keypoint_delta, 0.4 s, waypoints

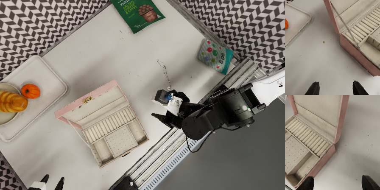R 59 538 62, -73 64 22, 36 9 93, 60. L -286 560 -179, 8 63 78, 98 9 -18, 43. Camera 752, 1 98 19, 100 -1 0

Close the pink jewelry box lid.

R458485540516502442470497462 L503497497512492502502504498
